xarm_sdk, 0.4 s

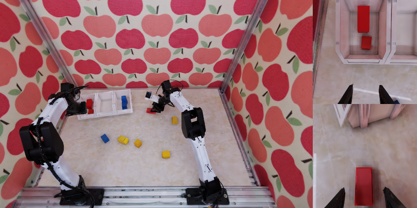R 521 -37 51, 14 63 -76, 98 -21 1, 58. L 430 390 133, 39 8 -92, 16 -99 -1, 41. Camera -132 -66 873, 64 1 -77, 0 -100 -1
right.set_servo_cartesian([521.2, -36.8, 51.4, 179.5, -40.3, 78.0])
right.set_gripper_position(521)
left.set_servo_cartesian([430.0, 390.0, 132.9, -179.2, -23.6, 9.1])
left.set_gripper_position(371)

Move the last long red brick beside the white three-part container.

right.set_servo_cartesian([522.9, -29.7, 28.3, 180.2, -39.8, 77.5])
left.set_servo_cartesian([429.9, 390.1, 132.9, -179.2, -23.6, 9.1])
left.set_gripper_position(359)
